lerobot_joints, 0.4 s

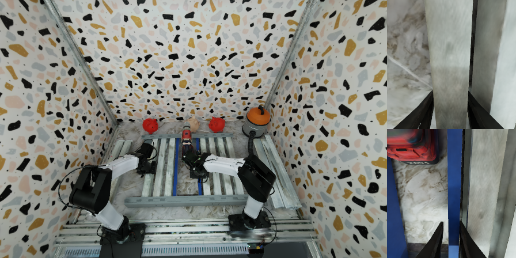R joints 47 99 61 -41 11 50, 251 -79 52, 27 1 -96, -6 -100 -3, 29. L joints -19 96 53 -33 -4 -15, 311 207 32, 25 -2 -97, -7 -100 0, 52. Camera -144 -22 891, 67 -5 -74, -9 -100 -1
{"right_j1.pos": 47.0, "right_j2.pos": 98.6, "right_j3.pos": 61.1, "right_j4.pos": -41.3, "right_j5.pos": 10.7, "right_j6.pos": 50.0, "right_grip.pos": 31, "left_j1.pos": -19.5, "left_j2.pos": 96.0, "left_j3.pos": 52.9, "left_j4.pos": -32.9, "left_j5.pos": -4.2, "left_j6.pos": -15.1, "left_grip.pos": 56}

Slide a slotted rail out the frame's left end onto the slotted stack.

{"right_j1.pos": 47.0, "right_j2.pos": 98.7, "right_j3.pos": 61.1, "right_j4.pos": -41.3, "right_j5.pos": 10.4, "right_j6.pos": 50.1, "right_grip.pos": 26, "left_j1.pos": -19.5, "left_j2.pos": 96.2, "left_j3.pos": 53.1, "left_j4.pos": -32.9, "left_j5.pos": -4.5, "left_j6.pos": -15.1, "left_grip.pos": 51}
